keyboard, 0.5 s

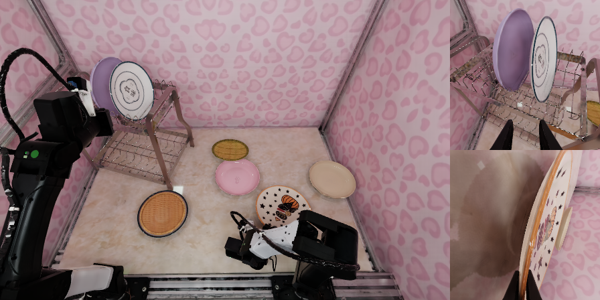R 181 840 313, 50 54 68, 29 -84 46, 6. L -353 425 492, -11 36 92, 99 0 12, 30. Camera 873, 0 77 64, 100 1 0

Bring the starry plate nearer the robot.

R> a1 s1 x6
